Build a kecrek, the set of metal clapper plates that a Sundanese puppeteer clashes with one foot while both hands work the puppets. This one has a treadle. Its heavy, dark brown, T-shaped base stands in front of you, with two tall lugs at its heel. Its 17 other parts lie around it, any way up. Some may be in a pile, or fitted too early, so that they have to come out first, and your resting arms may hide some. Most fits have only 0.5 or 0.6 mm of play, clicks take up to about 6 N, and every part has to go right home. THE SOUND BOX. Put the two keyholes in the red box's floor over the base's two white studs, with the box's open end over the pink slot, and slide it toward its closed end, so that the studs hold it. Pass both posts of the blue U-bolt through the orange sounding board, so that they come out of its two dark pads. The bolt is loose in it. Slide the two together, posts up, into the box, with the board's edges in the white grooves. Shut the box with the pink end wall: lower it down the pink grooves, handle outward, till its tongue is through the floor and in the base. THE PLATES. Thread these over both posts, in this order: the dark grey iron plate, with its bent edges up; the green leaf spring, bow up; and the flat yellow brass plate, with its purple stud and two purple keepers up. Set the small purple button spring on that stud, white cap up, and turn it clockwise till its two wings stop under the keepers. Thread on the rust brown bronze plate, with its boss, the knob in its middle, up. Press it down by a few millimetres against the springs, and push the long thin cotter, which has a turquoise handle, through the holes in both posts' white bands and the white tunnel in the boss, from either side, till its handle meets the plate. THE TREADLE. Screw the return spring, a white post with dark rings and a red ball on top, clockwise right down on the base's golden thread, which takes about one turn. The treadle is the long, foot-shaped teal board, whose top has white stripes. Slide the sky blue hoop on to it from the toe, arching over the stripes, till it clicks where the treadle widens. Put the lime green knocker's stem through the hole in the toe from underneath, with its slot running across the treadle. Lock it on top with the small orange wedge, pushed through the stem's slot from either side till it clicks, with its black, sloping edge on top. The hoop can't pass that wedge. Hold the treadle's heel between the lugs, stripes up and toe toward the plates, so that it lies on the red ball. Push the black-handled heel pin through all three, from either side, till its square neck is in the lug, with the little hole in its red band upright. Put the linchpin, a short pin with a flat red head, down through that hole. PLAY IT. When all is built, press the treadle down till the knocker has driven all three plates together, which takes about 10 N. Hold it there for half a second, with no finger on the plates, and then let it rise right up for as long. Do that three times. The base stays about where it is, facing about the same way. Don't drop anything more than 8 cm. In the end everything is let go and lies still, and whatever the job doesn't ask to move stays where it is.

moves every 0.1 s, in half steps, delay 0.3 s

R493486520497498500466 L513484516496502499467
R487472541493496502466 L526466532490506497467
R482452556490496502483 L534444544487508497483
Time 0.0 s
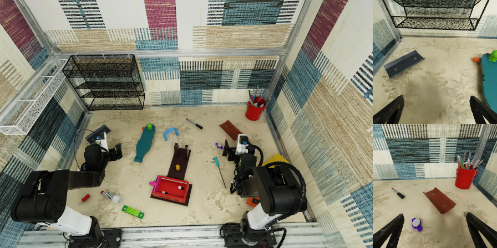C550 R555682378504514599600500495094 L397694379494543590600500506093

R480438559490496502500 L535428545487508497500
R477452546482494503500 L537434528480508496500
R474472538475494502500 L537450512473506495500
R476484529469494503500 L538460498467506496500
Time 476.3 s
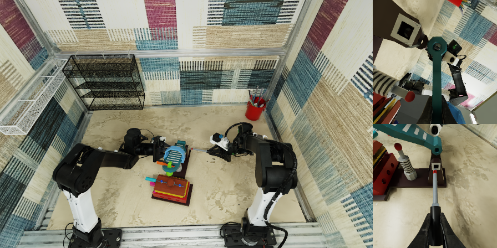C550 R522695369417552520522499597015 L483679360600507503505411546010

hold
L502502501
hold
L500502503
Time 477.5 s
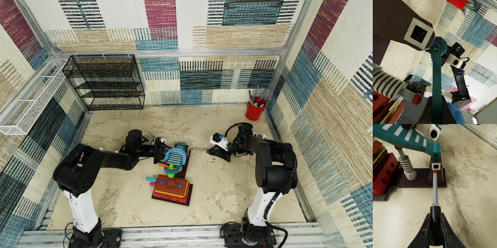C550 R522695369417552520522498598015 L483681360599510505507412546010

L497506503
L497504503
L499502504
L499500504
L499500504
L499498504
L497498503
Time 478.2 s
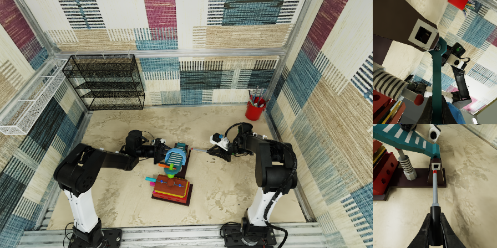C550 R522695369417552520522499598015 L483682360599510505507412547010

L499498502
hold
hold
hold
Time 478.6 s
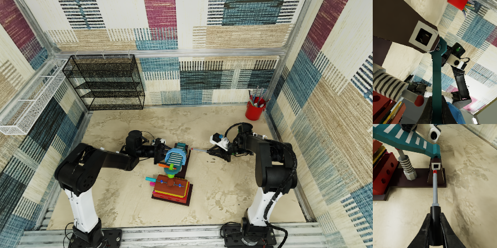C550 R522695369417552520522499598015 L483682360599510505506412546010

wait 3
R496500502 L500498500
R493500505503500497490 L500502500
R492498506 L501504498
R493498505 L501506498
R493498502 L500508500501500498491
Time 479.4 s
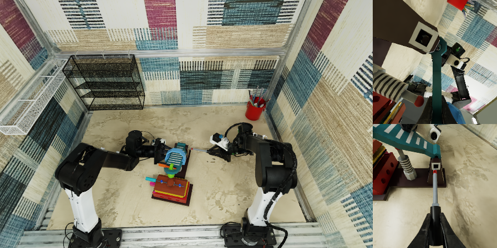C550 R522695369417552520522498597015 L483682360599509505506412546010

R496500502 L499508502
R496498499 L499510502
R494498498 L498510499
R495498496 L498512499
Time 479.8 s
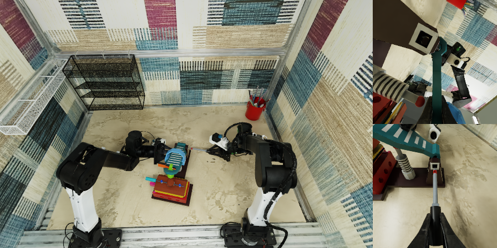C550 R522695370417553521522497597015 L483683360600508504505411545010

R495496496 L498512499
R497496497 L497514497
R498498499 L497516497497500500491
R497498497 L498514496
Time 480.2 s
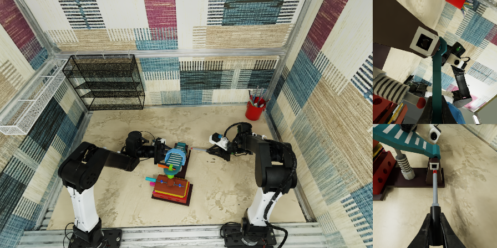C550 R522695370418553521522496597015 L483683361600507504505410544010

R497498497 L498512496
R497498497 L498510496
R497498497 L498510496
R497498497 L498510496
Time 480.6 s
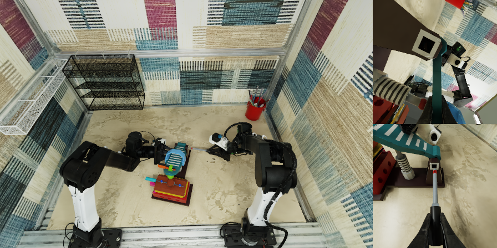C550 R522695370418553521522496597015 L483684361600507504504410543010

L498508496
L500508497
L500504500
hold
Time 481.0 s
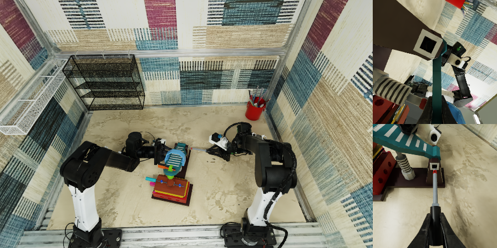C550 R521695370418553520522497597015 L483684360600507504504410544010

hold
R496496499 L502504501
R491494498 L502504501
R490494499 L502506501
R490494502 L502506501497498500491
R492492504 L503508500
R493494505 L503508500
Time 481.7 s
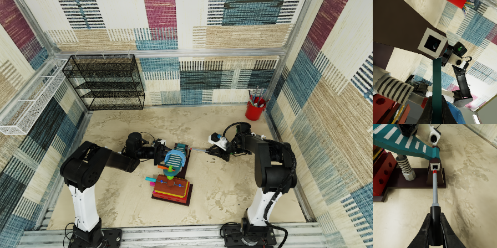C550 R521695370418553520522498597015 L483685360600507504505411545010

R495492503 L503508500
R495494503 L504510501496498502491
R492494504 L504510501
R492494504 L503510500
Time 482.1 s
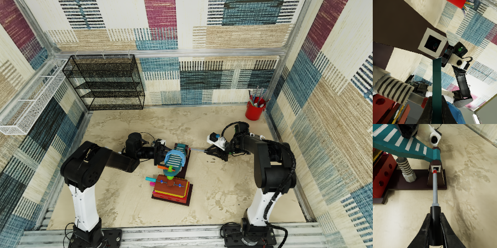C550 R519695370418553519522499598015 L483685360600507504504411544010

R492494504 L503508500
R493494502 L503506500
R493496502
R497496500
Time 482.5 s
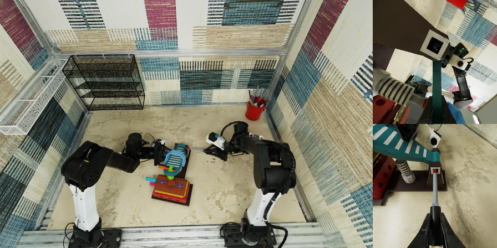C550 R518695370418553520523499597015 L483686360600507505504411546010

R497496500
hold
hold
hold
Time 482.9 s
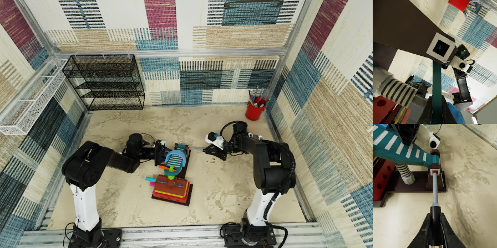C550 R517695371418553520523498597015 L483687360600508505504412547010

hold
hold
hold
hold
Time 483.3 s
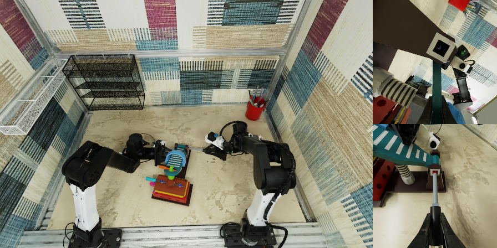C550 R517695371418553520523498597015 L483687360600508505504412547010

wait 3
L500492497
L500490497
L498490499
L500490500
R498500499 L500492500
R497500500 L500492500
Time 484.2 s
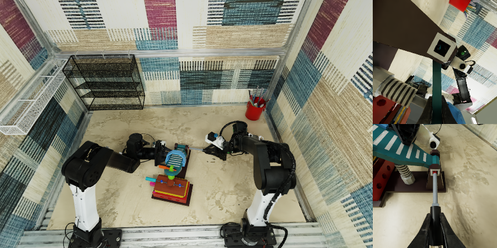C550 R517695371418553521523497597015 L483687360600508505505412548010

R494500501 L498492499
R493502502 L500492497
R492502501 L500490497
R493500499 L500490497
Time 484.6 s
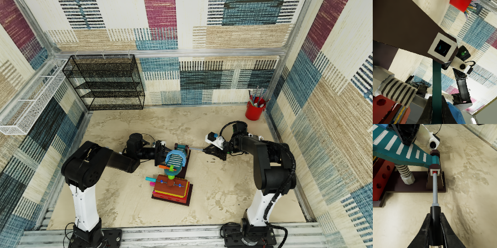C550 R517695371418553521523497597015 L483687360600508505505412548010

R493500499 L498490499
R493500499 L499490502
R493500499 L499492502
R490502499 L499494502
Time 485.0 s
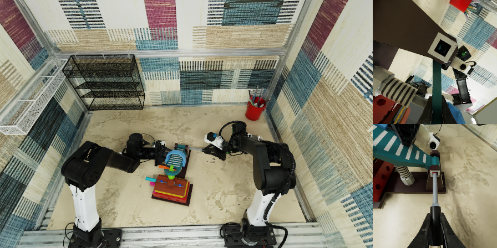C550 R517695371418553521523497597015 L483687360600508505505412548010

R489502501 L498492499
R487500500 L500492497
R486500501 L500490497
R485500503 L498490499
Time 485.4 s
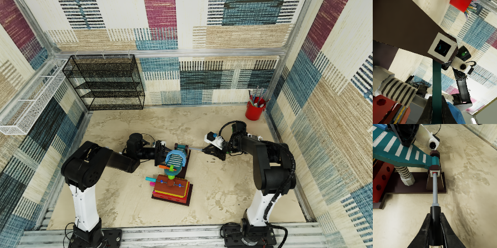C550 R516695371418553521523498597015 L483687360599509505505412548010

R482500503 L498490499
R482500503 L499490502
R482500503 L500490500
R481500505 L498492499
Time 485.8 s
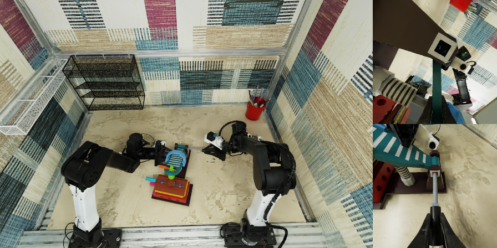C550 R516695370418553521524499597015 L483687360599509505505412548010

R482500506 L498492499
R482500506504496501490 L498492499
R482500506504496501490 L498492499
R482500506504496501490 L498492499
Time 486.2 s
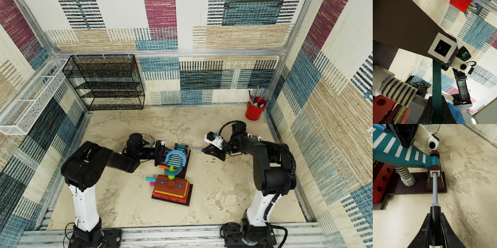C550 R516695370418554521524500597015 L483687360599509505505412548010

R482500506504496501490 L498492499
R482500506504496501490 L498492499
R482500506504496501490 L498492499
R482500506506496502490 L498492499
R482500506506496502490 L498492499
R483500504504496501490 L498492499
R483500504 L501492498
R485500503 L503492497
R485500503 L503492497
R486500504 L503492497
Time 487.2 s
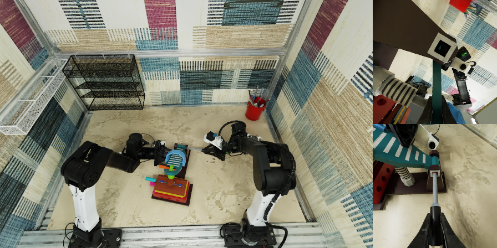C550 R516695371418553521525499597015 L483687360599509506505412548010

R486500504 L503494497
R487500503 L503494497
R487500503 L503494497
R487500503 L503494497
R487500503 L503494497
R487500503 L503494497
R487500503 L503494497
R487500503 L503494497
R496500502 L503494497
R503502503 L501494498
R509502502 L501494498
R512502502 L501494498
R510502503 L499502502
R510500503 L497504503499498502491
R509500502 L497504503
R509500502 L497504503
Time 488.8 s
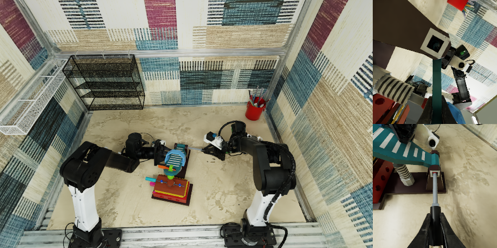C550 R516695371418553521524497597015 L483685360600507505504411546010

R509500502 L499504504
R509500502 L498506506
R506500502 L498506506
L499510504
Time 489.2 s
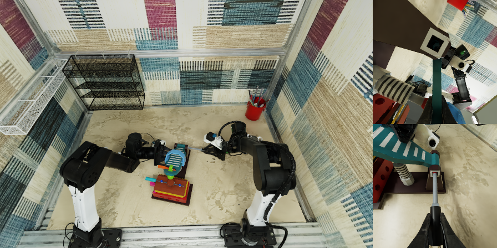C550 R516695371418553522523496597015 L483685360600507505504411546010

L497508503
L499508502
L497506503
L499508504
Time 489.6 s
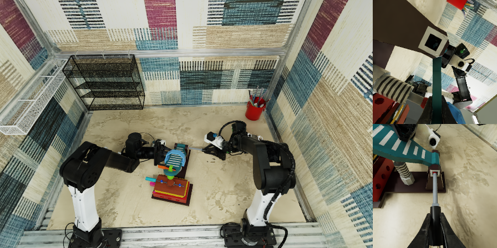C550 R517695371418554521522497597015 L483685360600507505504411545010

L499510504
L498514506495496503491
L498514506495496503491
L498514506495498503491
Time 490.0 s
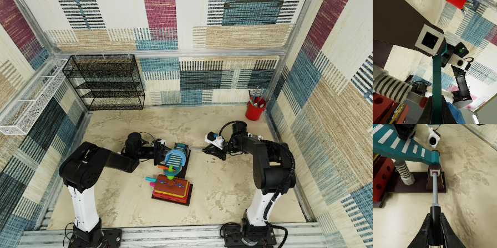C550 R517695371418553520522498597015 L483684360600507505504411545010

L498514506495498503491
L498512506495498503491
L499512504495496503491
L499512504495496503491
L498512506495496503491
L499512504495496503491
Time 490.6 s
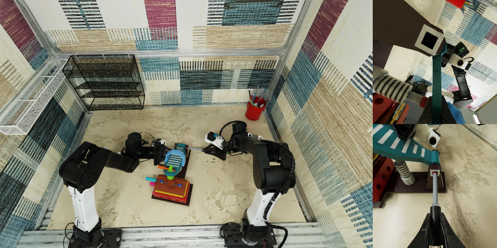C550 R517695371418553520522498597015 L483684360600507505504410544010

L499510504493496502491
L498508506496498502491
L498506506
L499506504
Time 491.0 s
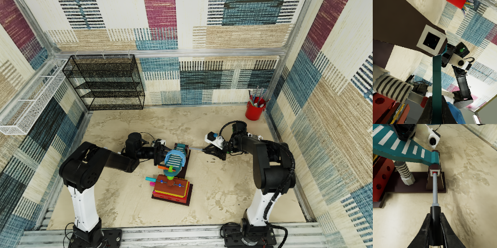C550 R517695371418553520522498597015 L483685360600507504505411544010

L498504506
L498502506
L498502506
L499502504
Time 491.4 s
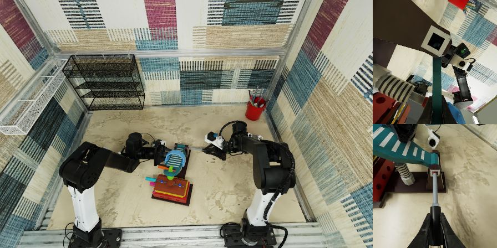C550 R517695371418553520522498597015 L483685360600508504505411546010

L499502504
L499502504
L499502504
L499502504
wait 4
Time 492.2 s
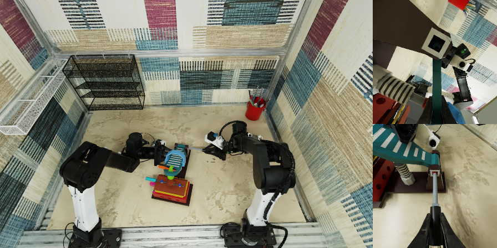C550 R517695371418553520522498597015 L483685360600508504505411546010

hold
R496500499
R491500498
R490502499
R488504498
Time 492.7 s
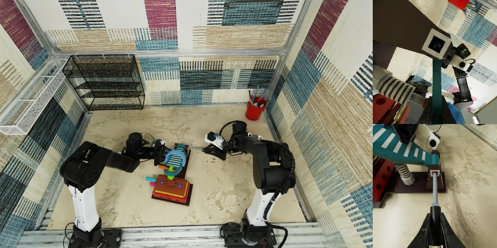C550 R517695371418553520522498597015 L483685360600508505505411546010

R487504500
R486502498
R484502500
R486502501
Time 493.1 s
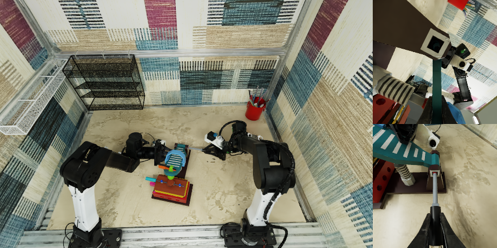C550 R516695371418553520523499597015 L483685360600508505505411545010

R485502503506498499490
R485504503506498499490
R482504503506498499490
R480502502507498498490
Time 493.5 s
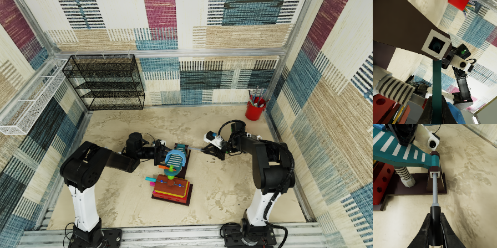C550 R516695371417553520524501597015 L483686360600508505505411546010

R480502502507498498490
R483502502506498499490
R487502500
R490502499
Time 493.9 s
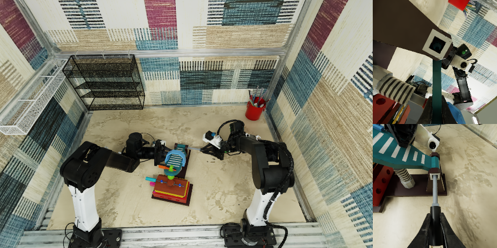C550 R514695371417553520523500597015 L483686360600508505505412546010

R490502499
R493502499
R493502499
R496502499
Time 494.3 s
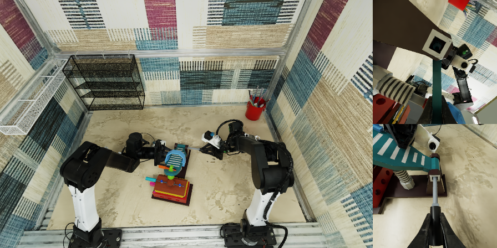C550 R513695372417553520523500597015 L483686360600508505505411546010

R497502497
hold
hold
R501502496
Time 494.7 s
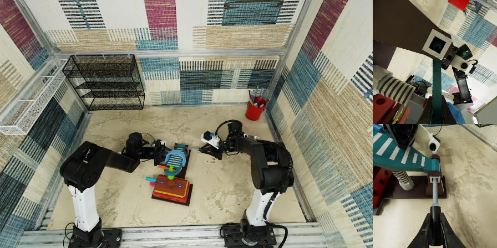C550 R512695372417552520523498597015 L483686360600508505505412546010

R501502496
R501502496
R503502497
R501502496
R501502496
R500500497
R497500497
R493500499
R492502501
R490502499
R490500499
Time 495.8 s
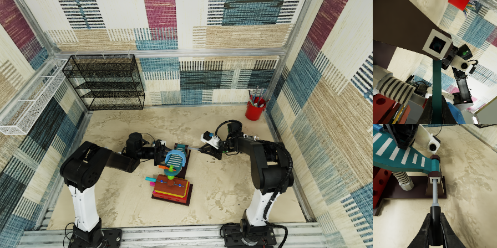C550 R512695372417552520522497597015 L483686360600508505505411546010

R490500499
R490500499
R490502499
R489502501
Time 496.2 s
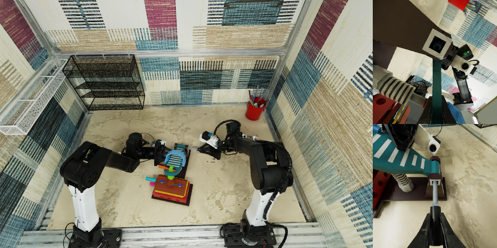C550 R511695372417552520522497597015 L483686360600508505505411546010

R489502501
R490502499
R489502501
R489500501
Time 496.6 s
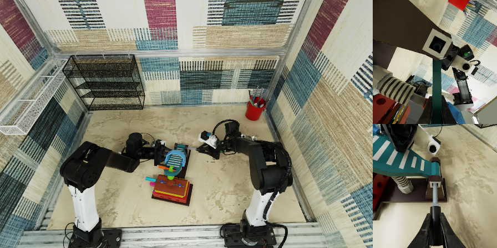C550 R510695372417552521523497597015 L483686360600508505505411546010

R487502503
R487502503
R486502501
R486502501
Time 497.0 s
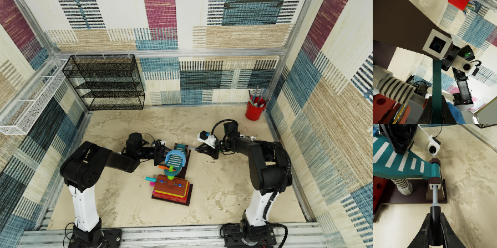C550 R508695373418553521523498597015 L483686360600508505505411546010

R486502501
R486502501
R487502503
R487502503
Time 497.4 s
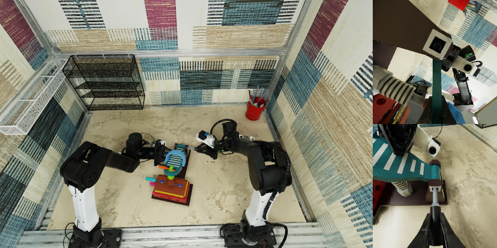C550 R507695373418553521523498597015 L483686360600508505505411546010

R487502503
R487502503
R487502503
R487502503
R489502501
R492502501
R492502501
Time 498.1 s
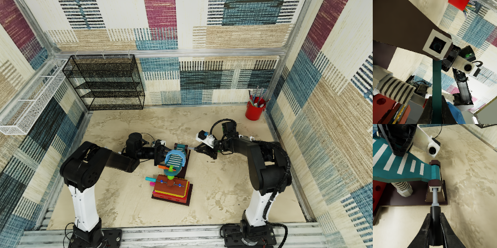C550 R507695373418553521523498597015 L483686360600508505505411546010

R492502501
R492502501
R492502501
R492502501
R492502501
R492502501
R492502501
R492502501
R496502502500498500490 L501500498
R499500504500496497490 L498502499
R497502503 L500502500
R493504502
R493504502 L500500500
R492502501 L500498500
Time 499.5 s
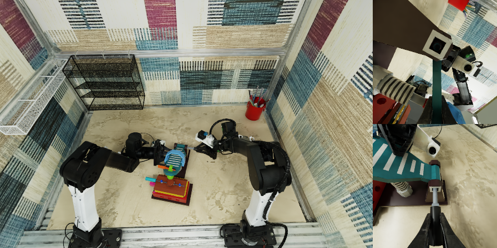C550 R506695373418553521523498597015 L482686360600508505505411546010

R492502501 L501498498
R490500502 L501500496
R490502502 L500500497
R489504504 L501502498
R487504503 L500502500
R487502503 L500500503
R487502503 L500500500
R487500503 L500498500
R485502503
R485502503 L501500498
R485502503
R486502504
R486502504
R486502504
R486502504
R487502503
R487502503
R487502503
R487502503
R487502503
R487502503
R487502503
R487502503
R494500501500496503490
R498498499501496506490
R496496499501496506490 L500500500
R491496498501496506490 L500500503
R491496498501496506490 L499498502
R490498499501496506490 L500496500
R488498498501496506490 L501498498
R487496497501496506490 L500498497
R486496498501496506490 L501500498
R484496500501496506490 L501502498
R484498500501496506490 L500500500
R483498502499496504490 L500500503
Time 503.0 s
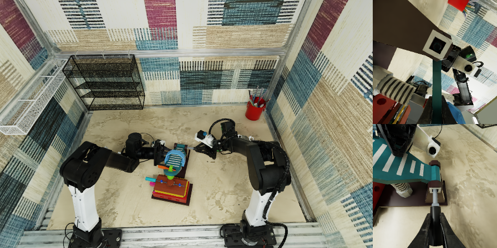C550 R506695373418554521523497597015 L483686360600508505505411546010

R482500500 L499498502
R479500501 L500496500
R477498502 L500498500
R477498502 L500500500
R477498502
R477498502
R477498502
R477498502
R477498502
R477498502
R477498502
R477498502
R477498502
R477498502
R477498502
R477498502
R477498502
R493500499499498502490 L500498500
R507502498
R508502499
R508500499 L500498503
R511500499 L500498503
R511502499 L500496503
R510502498 L500494503
R507502498489498504490 L500494500
R503500497481498505490 L501496498
R501498498486498504490 L500496500
R500496497492498504490 L500498500
R501496496506498502490 L500498503
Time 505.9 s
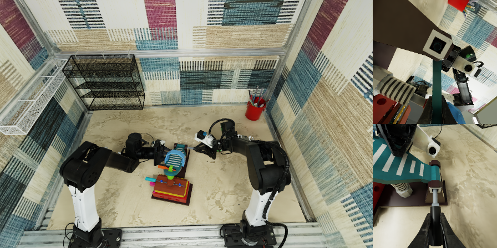C550 R506695373418553520522498597015 L483686360600508506505411546010

R500496497516498500490 L499498504
R498496496518498500490 L500496503
R501496496517498498490 L500494503
R501494496503498500490 L500494500
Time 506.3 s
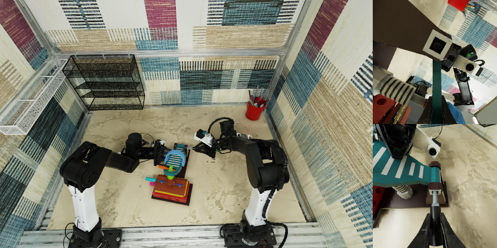C550 R505695374417553519522499598015 L483686360600508506505411546010

R503494497492498501490 L501496498
R501494498485498503490 L500498500
R500496497478498505490
R498496496483498504490 L500498503
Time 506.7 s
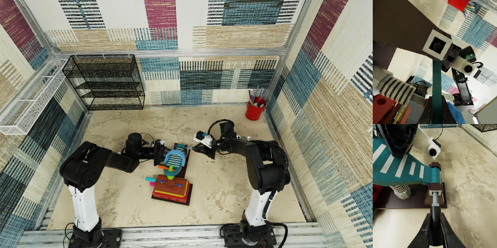C550 R504695374417552522522494597015 L483686360600508506505411546010

R498496493492498504490 L499498504
R499496494504498501490 L500496503
R499494494514498499490 L500494503
R501496496517498498490 L500494500
